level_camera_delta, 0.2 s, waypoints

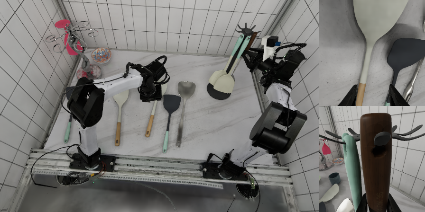R 385 545 609, -62 2 79, 79 2 62, 23. L -6 776 501, 19 97 14, 98 -20 1, 44. Camera 867, 2 86 51, 100 -3 0

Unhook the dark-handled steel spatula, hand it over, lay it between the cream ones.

R499495499502506499477 L503493500501500497499
